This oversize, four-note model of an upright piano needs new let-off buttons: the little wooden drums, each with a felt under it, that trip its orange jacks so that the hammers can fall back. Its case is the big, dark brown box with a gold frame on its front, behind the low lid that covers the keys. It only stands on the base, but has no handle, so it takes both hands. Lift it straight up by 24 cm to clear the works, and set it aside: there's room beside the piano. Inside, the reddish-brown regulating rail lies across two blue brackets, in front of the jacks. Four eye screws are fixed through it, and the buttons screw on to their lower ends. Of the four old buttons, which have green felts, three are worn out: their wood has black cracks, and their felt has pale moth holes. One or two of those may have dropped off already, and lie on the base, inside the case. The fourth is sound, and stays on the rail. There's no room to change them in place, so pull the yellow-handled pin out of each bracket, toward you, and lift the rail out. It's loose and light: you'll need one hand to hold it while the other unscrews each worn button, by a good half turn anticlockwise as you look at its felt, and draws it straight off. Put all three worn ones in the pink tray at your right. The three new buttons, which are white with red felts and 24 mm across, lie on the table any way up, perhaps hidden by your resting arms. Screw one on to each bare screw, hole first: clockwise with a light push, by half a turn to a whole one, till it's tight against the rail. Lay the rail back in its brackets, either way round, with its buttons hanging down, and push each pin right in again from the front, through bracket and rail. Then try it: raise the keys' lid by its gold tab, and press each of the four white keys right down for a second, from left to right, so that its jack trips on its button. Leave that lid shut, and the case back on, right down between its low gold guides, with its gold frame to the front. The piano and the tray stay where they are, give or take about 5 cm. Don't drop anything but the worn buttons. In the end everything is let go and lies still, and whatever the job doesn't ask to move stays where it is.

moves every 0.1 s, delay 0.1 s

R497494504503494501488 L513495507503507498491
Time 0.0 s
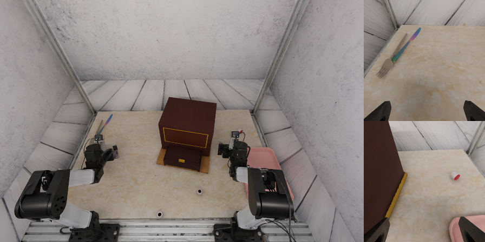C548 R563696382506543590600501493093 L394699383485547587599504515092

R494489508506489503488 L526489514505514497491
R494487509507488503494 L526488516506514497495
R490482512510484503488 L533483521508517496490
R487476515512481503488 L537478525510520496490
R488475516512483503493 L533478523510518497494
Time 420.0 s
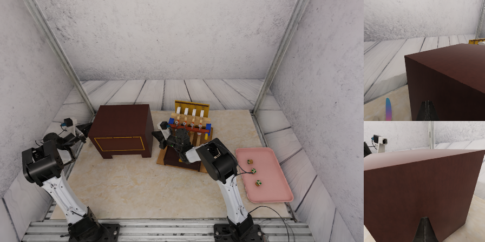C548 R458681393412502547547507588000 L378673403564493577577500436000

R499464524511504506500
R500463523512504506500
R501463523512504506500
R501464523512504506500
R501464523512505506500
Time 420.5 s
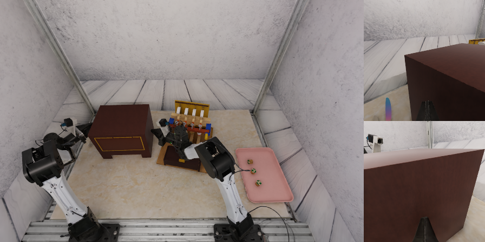C548 R457682397411502546546507588000 L378673404564493577577500436000

R502463519512505506500
R503463517512504506500
R503465515511504506500
R503464515511504506500
R502465514511504506500
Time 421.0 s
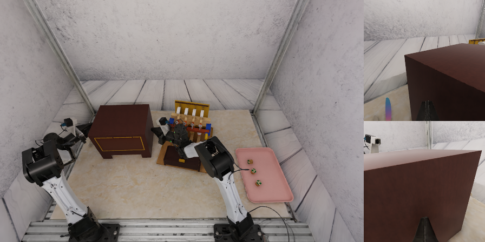C548 R457681399411502546546507588000 L378673404564493577577500436000

R502465513512504506500
R502468511511504505500
R503476507508504504500
R504485505505503503500
R503489504503503502500
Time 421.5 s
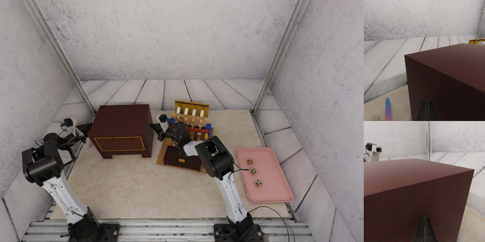C548 R456675402412495548548502588000 L378673404564493577577500436000

R502492503502502501500
R501494501
R500496500
R500496499
R500496499
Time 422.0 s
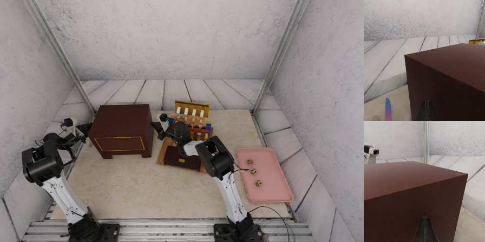C548 R457674403413494550550501587000 L378673404564493577577500436000

R500496499
R500497499
R500497499
R500497499
R500497499
R500497499
R500497499
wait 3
R500502500
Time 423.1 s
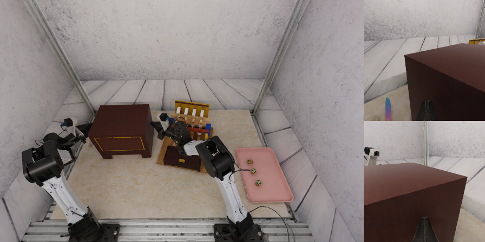C548 R457672402413493550550500587000 L378673404564493577577500436000

R500502499
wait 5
R495500502 L508500500
R490499505 L516501499
R484499505 L521500499
R481501505 L523495500
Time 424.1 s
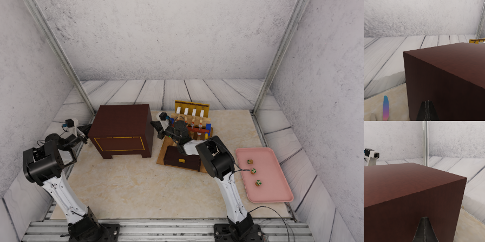C548 R456670404413492549550500587000 L381677403563495577577495436000

R482510502 L516489501503500503500
R486519500497500498500 L508484500504500503500
R490524501497500498500 L506482499505501503500
R490523500497499498500 L507482498505502503500
R490523500497499498500 L507482498505502504500
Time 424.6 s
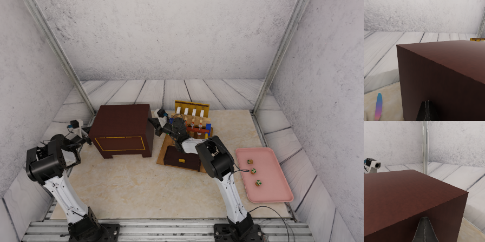C548 R454667404414490550550499586000 L383678404562495578578494438000

R490522499497499498500 L507482498505502504500
R491520498497499498500 L507484498505502503500
R492514497498499498500 L507488498504503503500
R493507495 L507494498502503502500
R494498495 L507491498501503501500
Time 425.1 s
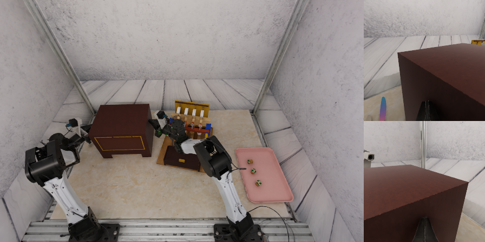C548 R454671406415492552552500585000 L382675404561494579579497439000

R494491494 L506485498501503501500
R494485494499497499500 L506480498501503501500
R494480493499497500500 L506479498501503501500
R494479491500496500500 L506485499500503501500
R494478490501496501500 L506492500500504500500
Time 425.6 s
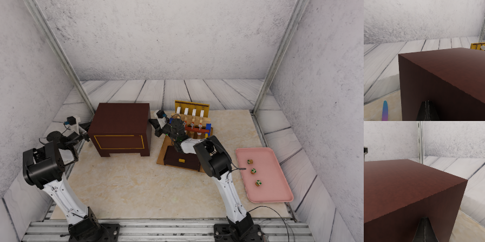C548 R454672408416495554554501584000 L383669403560493580580499440000

R494477489502495501500 L506497500500504500500
R494477489502495501500 L506499500500504500500
R494477488502495501500 L506499500500504501500
R494477488502495502500 L506499500500504501500
R495477489503495502500 L505499500500504500500
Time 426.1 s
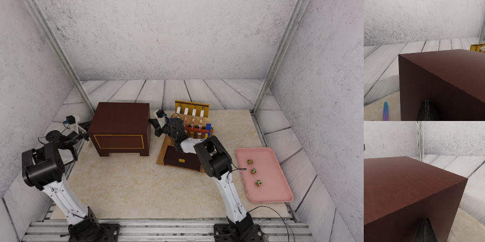C548 R454672408416497554554502584000 L383668404560493580580499440000

R495478489504495503500 L505500500500504500500
R495479490505496503500 L505501499499504500500
R495482492505496503500 L506503499499503500500
R496488493504497502500 L506504498499503500500
R495494494502497502500 L505504498499503500500
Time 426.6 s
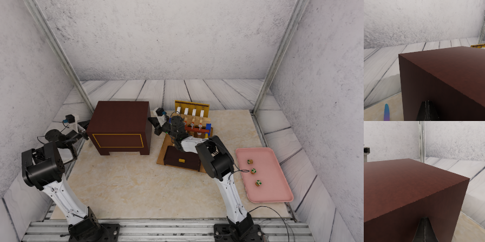C548 R454667406415495552552501585000 L382667404560493579580500439000

R495498495502498501500 L505504498499503500500
R496498495 L506504498499503500500
R496498495502498501500 L506504498499503500500
R495498495 L505504498499503500500
R496498495 L506504498499503500500
R496498495 L506504498499503500500
R495498495502498501500 L505504498499503500500
R496498495 L505504498499503500500
R496498495 L506504498499503500500
R495498495 L506504498499503500500
R495478495502498501500 L506484498499503500500
R496458495 L506464498499503500500
R496439495502498501500 L506445498499503500500
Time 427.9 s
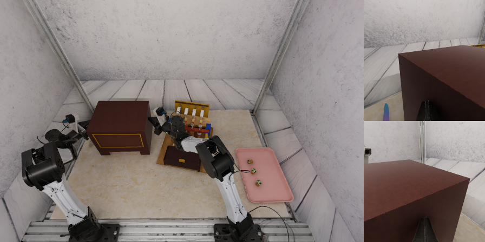C548 R454665406415496552552502585000 L382665404561494579579498439000

R496426496502498502500 L506431498
R497429496 L508432498
R497443497 L509441499497503499500
R503460500495499497500 L515448500495504497500
R508471503492500495500 L521449501495505497500
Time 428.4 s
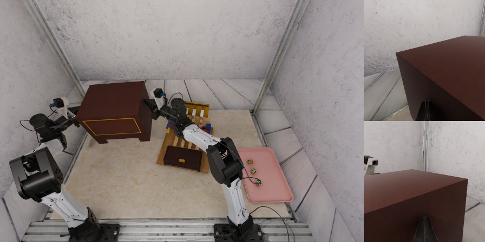C548 R454628404414485550551496586000 L383638405562492578579502438000

R518478505491500494500 L530447501496507498500
R526480508490500494500 L537442501498509499500
R532483511490501494500 L543443502498510500500
R534487513489501494500 L543446503498510500500
R536504516487502494500 L544460505497509499500
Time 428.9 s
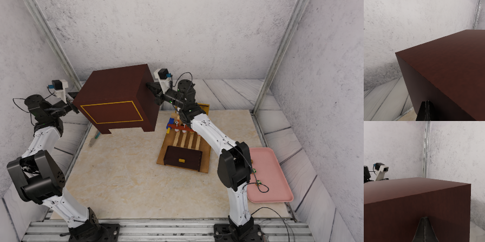C548 R465603401414483548550493586000 L394619408569494572572498431000

R538521519485503493500 L545474509497508499500
R532536522483503493500 L539488511497507499500
R532542524484503494500 L539495513498506500500
R532546523485503495500 L539499515499505501500
R535547523486504496500 L541499515500504501500
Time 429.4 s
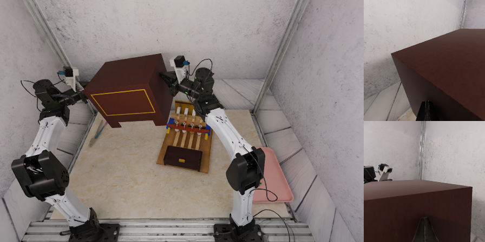C548 R480596400415485550552493585000 L410612410577496564563493423000

R539544523487505497500 L545497514502504502500
R540539521489505498500 L546495513503505502500
R539536519490504499500 L546494512504505503500
R539535518490504499500 L547495513504505503500
R539534517490503500500 L548497513504505502500
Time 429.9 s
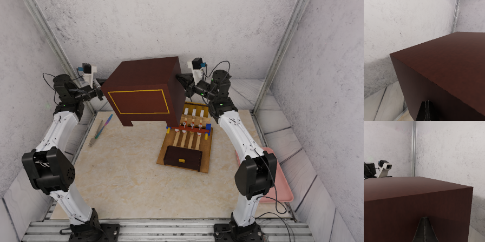C548 R497599401418487556557495582000 L427612414582497557557493418000

R539533517491503500500 L547498513503505502500
R540533516491503500500 L549499512503505502500
R540532516491503500500 L550499512503505502500
R540530515491503501500 L549499512503505502500
R541529515491503501500 L550500512503506502500
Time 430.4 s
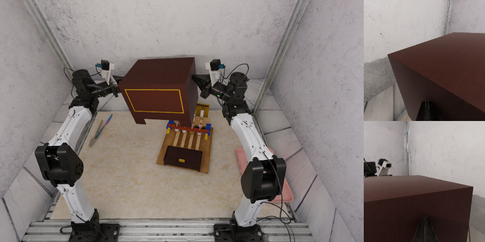C548 R514600402421487560561496579000 L444612417586498550550494414000

R541528514491503501500 L551500512503506502500
R541528513491503501500 L551502511502506501500
R542528513491503502500 L552503511502506501500
R541527512492503502500 L552504511501505501500
R539525512492503502500 L550505510501505502500
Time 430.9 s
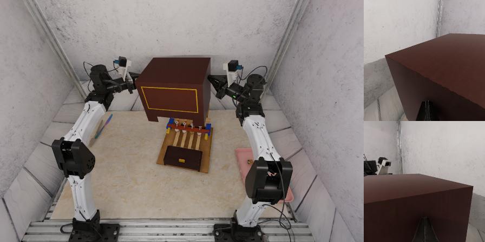C548 R530602402424487564565496576000 L461611421591498542542496409000

R529524511492502502500 L540506507501503502500
R523527510492501503500 L534511506501503502500
R520531511492501503500 L530514505501502501500
R520534511492501503500 L530514505502503501500
R520531512493502502500 L530514504502503501500
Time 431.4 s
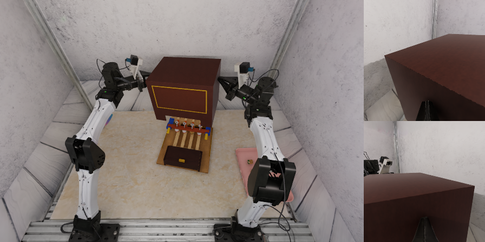C548 R539604402425487565565498576000 L471613423592499539538496408000

R516527512493502502500 L525509503503502500500
R511524512493502502500 L520506501503501500500
R508524513493502503500 L516503500503501500500
R508524513492502503500 L515499498504501500500
R509523514492503503500 L515497496504501500500
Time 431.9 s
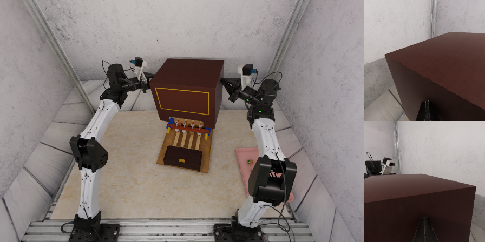C548 R541604401424487564565496576000 L473615424593499537537496407000

R508522514492503503500 L515494495504501500500
R509521514492503503500 L514492494504501500500
R509520514492503503500 L514489492505501500500
R509519514493503502500 L514488491505501500500
R509519514493503502500 L514489492505501500500
R509519514493503502500 L514489492505501500500
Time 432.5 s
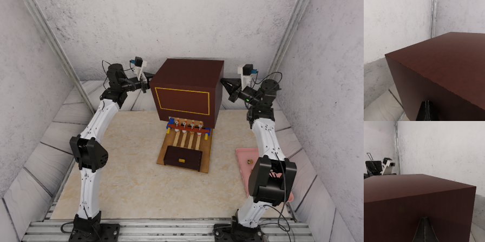C548 R541604401424487564565496576000 L473615424593499538538496407000

R509519514493503502500 L514488492505501500500
R509519514493503502500 L514488492505501500500
R509519514493503502500 L514488492505501499500
R509519514493503503500 L514490492505501500500
R509519514493503503500 L514491492505501500500
R509519514493503503500 L514491492505501500500
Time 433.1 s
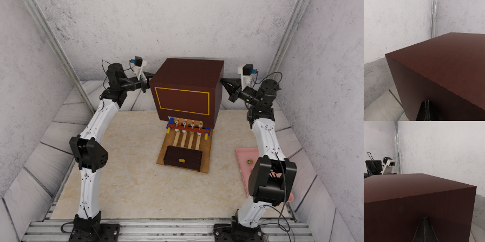C548 R541604401424487564565496576000 L473614423593499538538496408000

R509519514493503502500 L514491492505501500500
R509520515493504502500 L514491492505501500500
R509520515492504502500 L514491492505501499500
R509520515492504502500 L514491492505501500500
R509520515492504502500 L514491492505501500500
R509519514493504502500 L514489492505501499500
R500500500500500500500 L500500500500500500500
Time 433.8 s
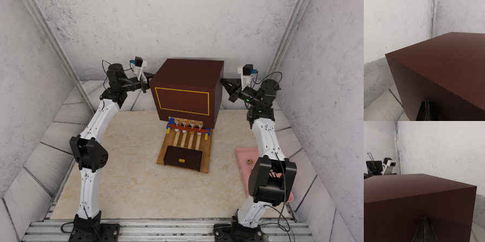C548 R541605401424487564564497576000 L473615424593499538538496408000

hold
hold
R503504506 L502499499
R506509511497503501500 L502498499
R507511513496504502500 L502498499
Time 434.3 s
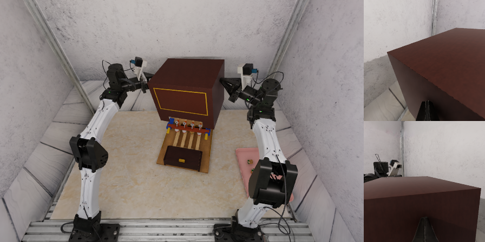C548 R539602398422486560562493578000 L473615424592500538538495408000

R507511513496504502500 L502498499
R507520519493504502500 L504501498
R507529524491505502500 L506503497502500499500
R507535526489505502500 L508502495503501498500
R507534522489504501500 L509494490505501497500
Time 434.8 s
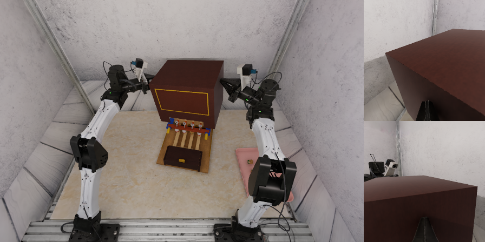C548 R541607403424488564565499576000 L474621425593502538538492408000

R504525514492503501500 L507480487507500497500
R505522510493503500500 L506469483510500496500
R506521509493503500500 L506465481512500496500
R504520506494501500500 L507468483511500496500
R504520506494501500500 L508473485509500496500
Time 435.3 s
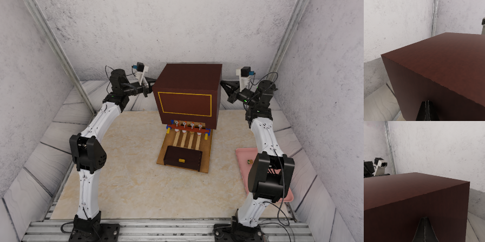C548 R543612407428492569569504573000 L474620423593499538537494407000

R504518505494500500500 L509479487508500497500
R502515503495500499500 L509486490505500497500
R500512501497499499500 L508488492504500498500
R498505497 L507487493503500498500
R497499494501497499500 L506487493
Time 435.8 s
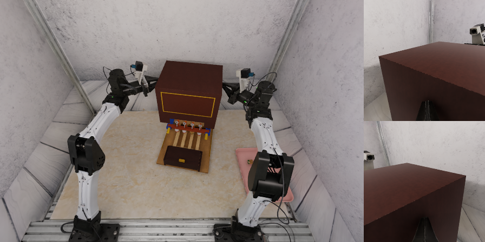C548 R545616409430495571571508570000 L474617422593495537537498407000

R496496492502497499500 L506487493
R496492490503497499500 L506487493
R495490489503496499500 L505486493
R495489488504496499500 L505485493
R495489488504496499500 L505485493
R495489488504496499500 L505485493
R495489488504496499500 L505486493
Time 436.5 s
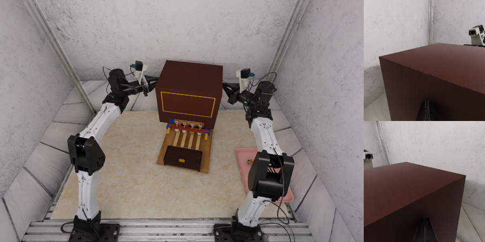C548 R545616409430495572571508570000 L474617421593494537537498407000

R495489488504496499500 L506487493
R495489488504497499500 L505488493
R494490489503496499500 L504490495
R494492490503496499500 L503493497
R493493491502496499500 L503497499
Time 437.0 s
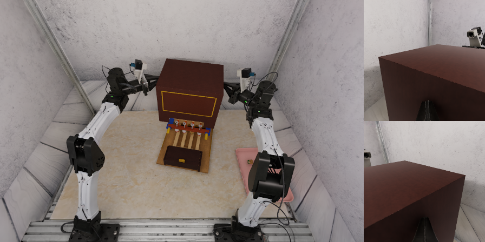C548 R546615409431495572572507569000 L475614420593493536536499407000

R493494491502496499500 L504498499
R493494491502496499500 L504498499
R493494491502496499500 L503498499
R493494491502496499500 L503498499
R493494491502496499500 L504498499
R493494491502496499500 L504498499
R493494491502496499500 L503498499
R493494491502496499500 L503499500
R494494491502496499500 L503499500
R493494491502496499500 L504498499
R491501486500498498500 L502509500498501499500
R488508480498499497500 L501519500497503498500
R486514478497501496500 L501529500496504497500
R485515480497502496500 L500536500495505497500
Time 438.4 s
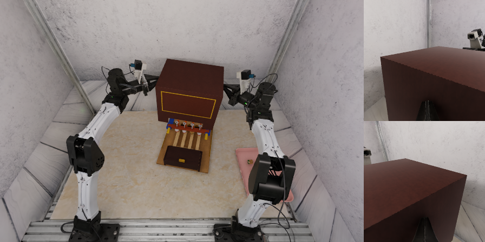C548 R545618405432498573573508568000 L475616420593492535535498406000

R485519486499500497500 L499536500497504497500
R486525491501499497500 L499532498499503498500
R488522496501498498500 L500520496501503499500
R490521498501498499500 L501517496502503499500
R490515498502497499500 L500514496503502499500
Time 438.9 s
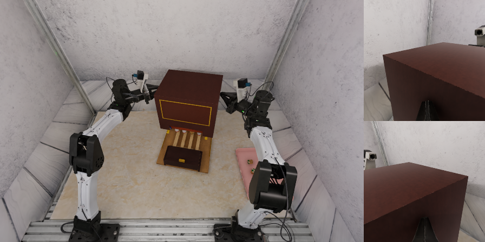C548 R544625402434501575575507566000 L475628421594492534533492406000

R490516498502497499500 L500518497
R489516498501496499500 L501520498
R490514499501496500500 L501516499500502500500
R490513499501496500500 L501515499
R490512499500496500500 L501514499
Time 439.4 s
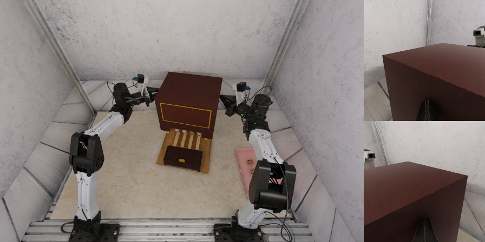C548 R544628402434500575575505566000 L475631420594490534533494406000

R490511499499496500500 L501516500
R490511501498496500500 L501512500
R490512503498496500500 L501508499499502501500
R491514505497496500500 L501506499500502500500
R491513505497496500500 L501505499
